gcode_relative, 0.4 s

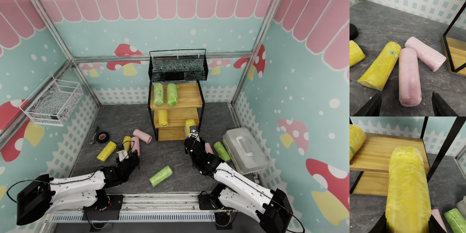R 276 -178 205, 90 4 -44, 9 -99 9, 41. L 241 187 93, 88 10 -46, 20 -96 19, 69. Camera -143 -94 893, 64 1 -77, 0 -100 -2

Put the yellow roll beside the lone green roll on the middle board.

T1 G91 G1 X0.7 Y-2.7 Z0.5 A-0.4 B-0.1 C-0.1 S0.0
T2 G91 G1 X-1.4 Y1.5 Z-4.9 A0.1 B0.5 C0.6 S69.3
